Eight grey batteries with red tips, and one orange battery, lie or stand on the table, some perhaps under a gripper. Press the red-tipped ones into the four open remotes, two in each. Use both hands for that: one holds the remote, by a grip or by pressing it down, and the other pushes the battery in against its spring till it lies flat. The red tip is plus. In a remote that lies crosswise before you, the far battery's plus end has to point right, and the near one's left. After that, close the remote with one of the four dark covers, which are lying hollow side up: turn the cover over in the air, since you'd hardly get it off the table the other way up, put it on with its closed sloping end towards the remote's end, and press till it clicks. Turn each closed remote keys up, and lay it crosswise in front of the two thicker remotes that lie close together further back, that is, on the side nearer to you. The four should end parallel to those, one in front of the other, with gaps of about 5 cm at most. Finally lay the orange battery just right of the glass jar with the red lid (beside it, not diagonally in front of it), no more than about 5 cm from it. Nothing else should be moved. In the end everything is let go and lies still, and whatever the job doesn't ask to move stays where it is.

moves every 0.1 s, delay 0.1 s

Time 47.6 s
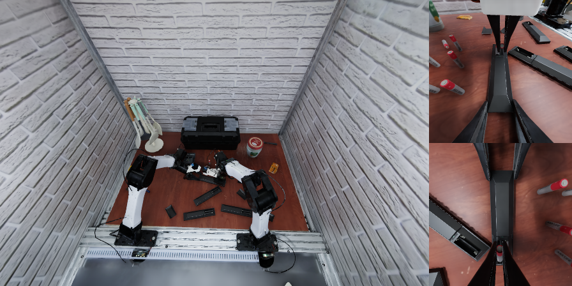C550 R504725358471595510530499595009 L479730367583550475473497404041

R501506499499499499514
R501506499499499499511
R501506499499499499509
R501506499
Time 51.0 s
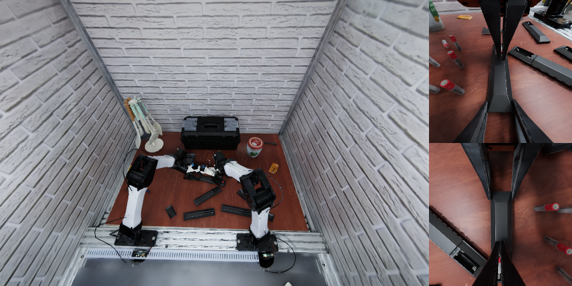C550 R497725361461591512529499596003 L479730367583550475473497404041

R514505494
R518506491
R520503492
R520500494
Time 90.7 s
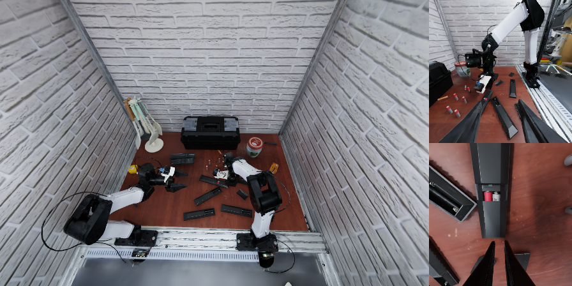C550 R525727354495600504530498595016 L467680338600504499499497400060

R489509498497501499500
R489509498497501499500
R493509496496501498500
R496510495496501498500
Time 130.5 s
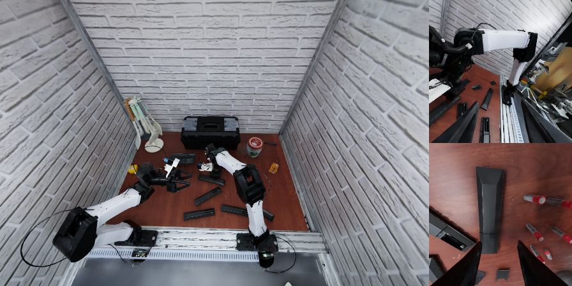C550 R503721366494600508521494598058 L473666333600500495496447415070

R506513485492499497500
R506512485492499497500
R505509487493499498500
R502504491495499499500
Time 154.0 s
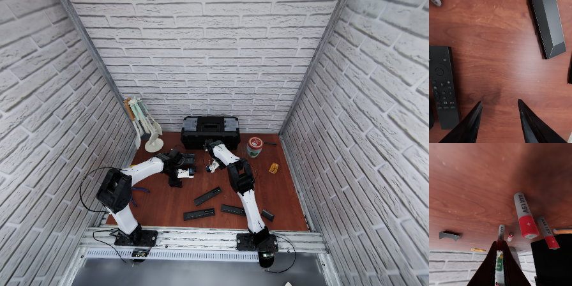C550 R522723385540590516462500593010 L452720354525597498513495401059

R499496501 L518490466506498481500
R499496501 L517487476505499484500
R499491500 L519486480506499483500
R499485500 L519488478506498482500
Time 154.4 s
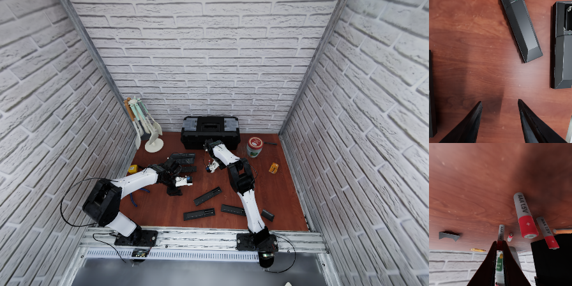C550 R522724385540590516462500593010 L454721342537593501514496401059

R499480500 L517491465505498481500
R500481500 L516488476504499484500
R500478491498501502490 L518486479505498483500
R499476484496501504490 L519487477505498482500
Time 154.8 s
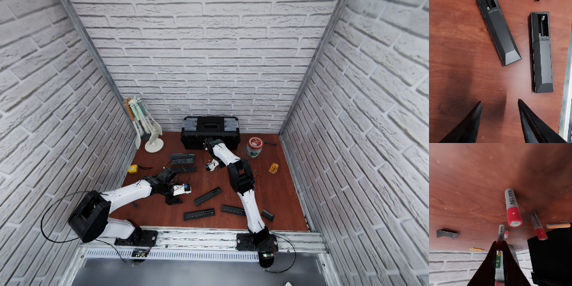C550 R521721386539590518462497593010 L455722331545589503515496401059

R498470479495501506490 L517491464505498481500
R498469482497501506490 L515488476504499484500
R495468475498502510490 L517487479504498483500
R493471468497502514490 L518488477504497482500
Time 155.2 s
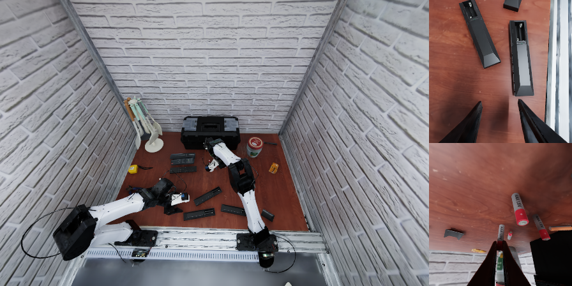C550 R521720383536592514463500593010 L457722320555584505516496401059

R491474461496503517490 L517491465504498482500
R485476459497503521490 L515494472504498483500
R481478457497504524490 L515497485504496485500
R483480466498504520490 L513497498504495488500
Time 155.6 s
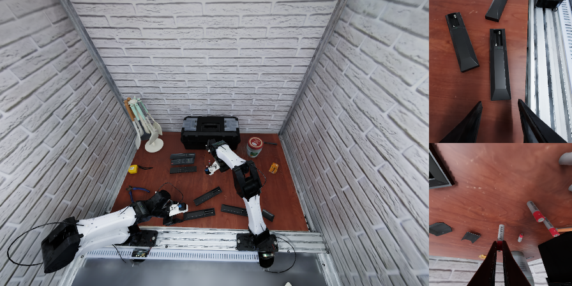C550 R519717372524597508465500594010 L459724307564577505514495401059

R480481466498504522490 L512495504504496491500
R479483463498504523490 L513490510506496491500
R482484465497503520490 L512489510506498492500
R480482465498503522491 L509491507505499494500
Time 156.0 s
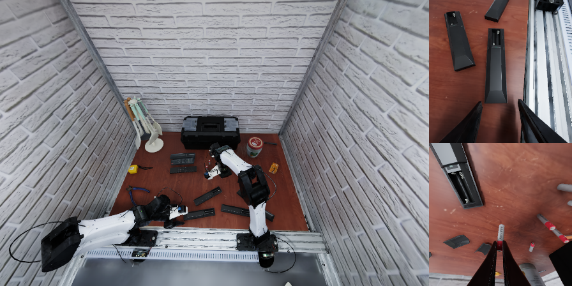C550 R516717361507600503469499595010 L460726306567574507517494402059

R477483464498504525491 L508491507504499495500
R481486466497503521491 L507490507504499495500
R479485465497503523491 L507491506504500495500
R476486465498503525491 L507491506504500495500
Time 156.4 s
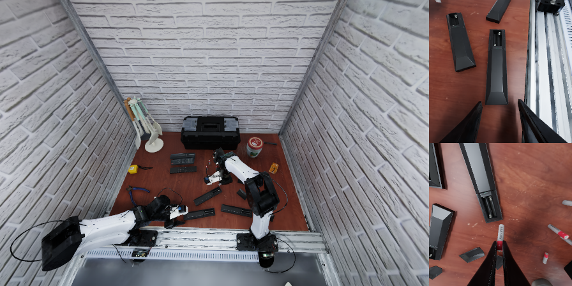C550 R513716350490599500472498596010 L460726306568573508518495402059

R480487467497503521491 L506492505504500496500
R478486466497503523491 L504494503503500497500
R475487466498504525491 L502496502
R479489467497503522491
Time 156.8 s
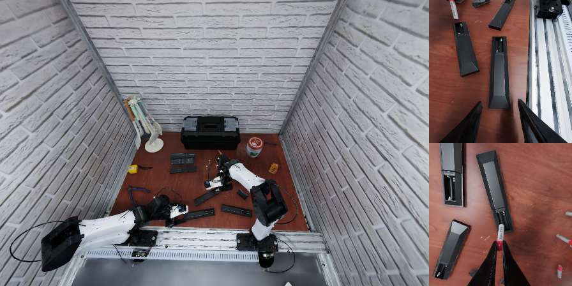C550 R510717340472596497476497597010 L462724307570570511518497402059

R477488466497503523491
R474488467497503526491
R477489469497502523491
R478488470497502522491
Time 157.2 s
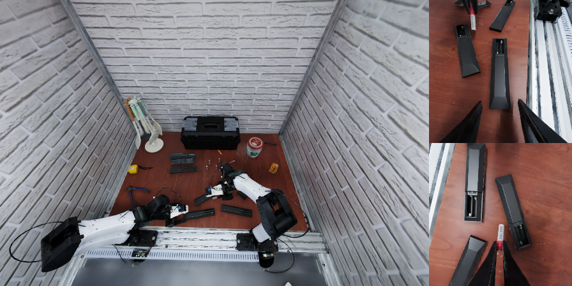C550 R507720328456590494480497598010 L462724308571570511518498402059

R477487477498502521491
R479489476498502520491
R482489479498502518491
R484490485499501516491
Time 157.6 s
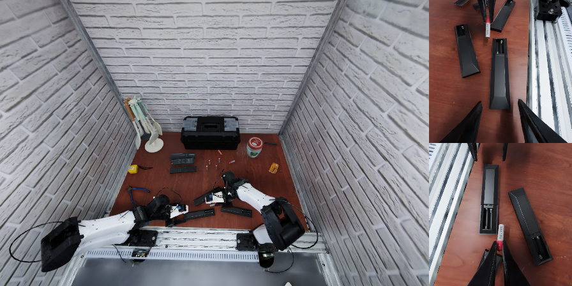C550 R503721319444582492483498599009 L462724308571570511518498402059

R486491491500501514491
R487492493500500512491
R488492494500500510491
R489492494500500509491
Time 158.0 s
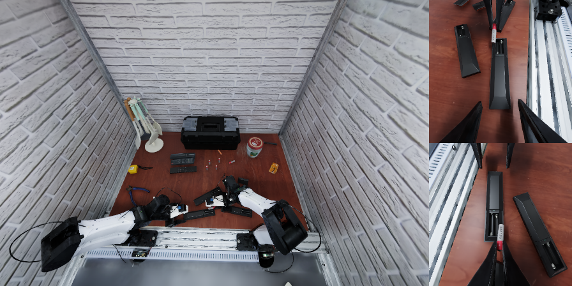C550 R502723316437578492485498599009 L462724308571570511518498402059

R490493495500499508491
R492495496500499507491
R493494498501499506491
R494493497500499506491
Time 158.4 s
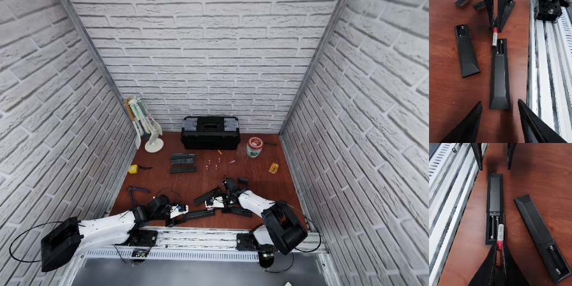C550 R501724316435576493486497599009 L462724308571570511518498402059

R494493496499499505491
R494492496499499505491
R495492496498499504491
R495492495498498504491
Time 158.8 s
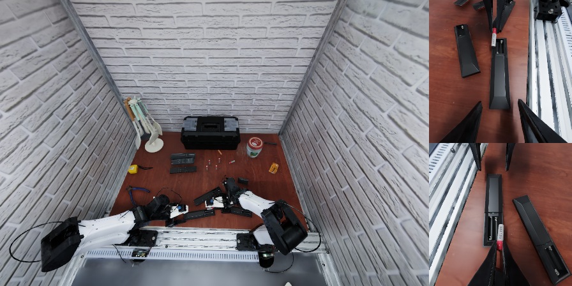C550 R500725316434575494486496599009 L462724308571570511518498402059

R496493496499498503491
R497494497
R498495498
R499496500
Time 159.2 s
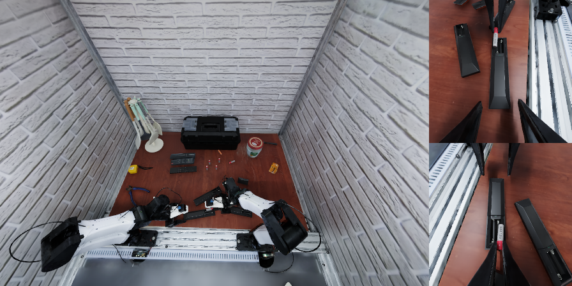C550 R499724315432573492485497599009 L462724307570570511518498402059

R499497501
R500498502
R500498502
R500498502
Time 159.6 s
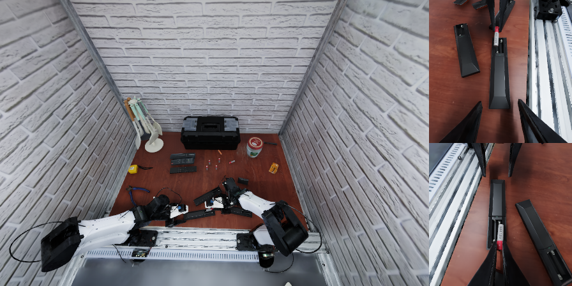C550 R499723314432573491484498599009 L462724307570570511518498402059

R499498503
R499499503
R500500502
hold
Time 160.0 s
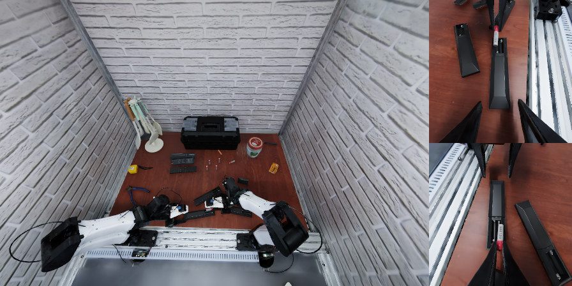C550 R499723315432573491485497599009 L462724307570570511518498402059

hold
L500505501
L500510501
L500510501
L502507504
L505501506502501496500
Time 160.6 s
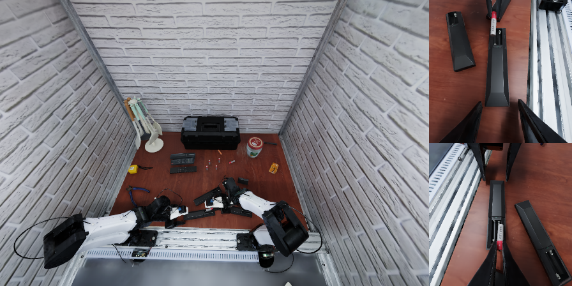C550 R499723315432573491485497599009 L460729306568573509518496402059

L506501507502501496500
L506501505502501496500
L506500504502501496500
L504501502501501497500
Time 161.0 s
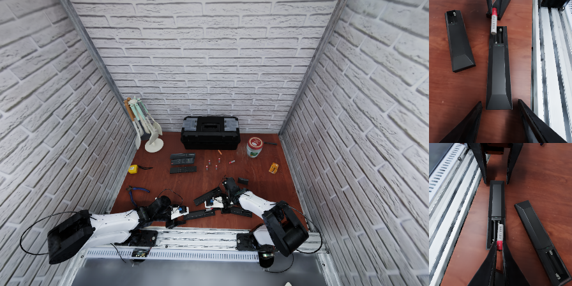C550 R499723315432573492485497599009 L461730307569572510517497402059

L502501501
hold
hold
L500502500499500499471
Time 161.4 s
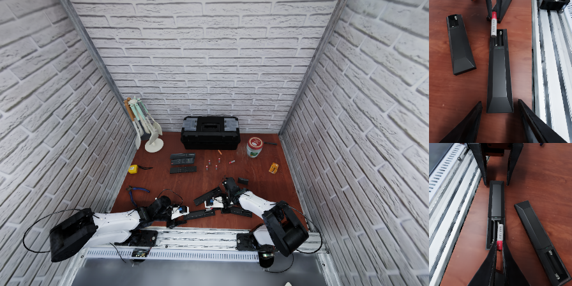C550 R499723315432572492485497599009 L462730308570571510516498401059

L500502500499500499471
L499501501500500500483
L499502500499500500490
L498502499499500501490
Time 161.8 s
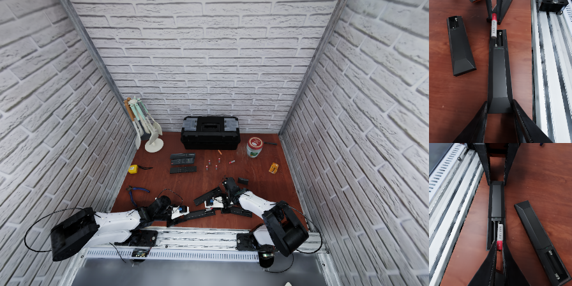C550 R499723315432572492485497599009 L462730308571570510516498401040

L499502499499500501490
L499500499
L499499499
L499499499
L499499499
